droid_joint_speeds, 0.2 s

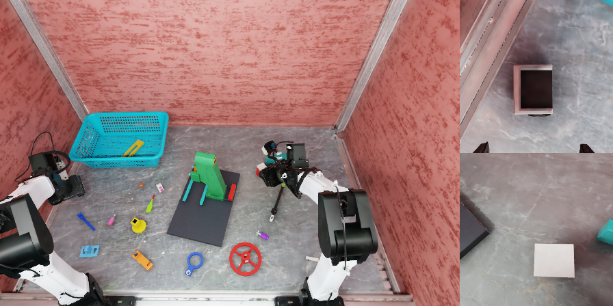R joints 4 101 60 -8 -22 -18, 434 -211 88, 57 41 -71, 54 -84 -5, 52. L joints 28 97 60 -23 1 0, 359 489 70, 44 22 -87, 45 -89 0, 57. Camera -123 -66 882, 63 -1 -78, 0 -100 1

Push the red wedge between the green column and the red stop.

[0.01, 0.00, -0.02, 0.02, 0.03, 0.02, 0.46, 0.00, 0.00, -0.01, 0.01, 0.00, 0.00, 0.42]
